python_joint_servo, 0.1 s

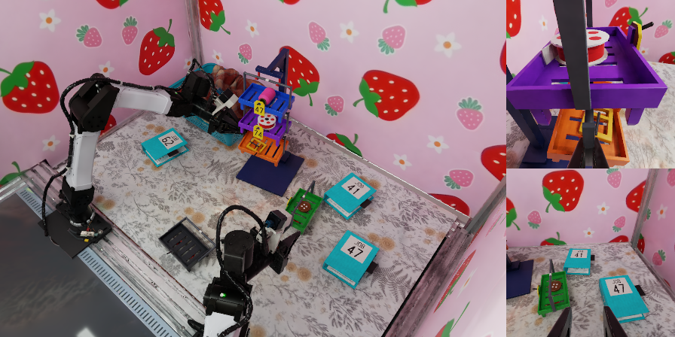R joints 28 24 20 -7 33 6, 252 -274 228, 98 -9 -17, -10 -100 0, 29. L joints -12 116 80 5 62 26, 460 66 191, 23 -95 -23, -97 -24 2, 7. Camera -173 -534 1025, 49 43 -76, 65 -76 -1
right.servo_j([0.497, 0.417, 0.342, -0.123, 0.578, 0.103])
right.gripper.move(0.029)
left.servo_j([-0.205, 2.017, 1.393, 0.089, 1.085, 0.459])
left.gripper.move(0.007)

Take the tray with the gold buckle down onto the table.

right.gripper.move(0.030)
left.servo_j([-0.203, 2.003, 1.394, 0.099, 1.095, 0.462])
left.gripper.move(0.000)
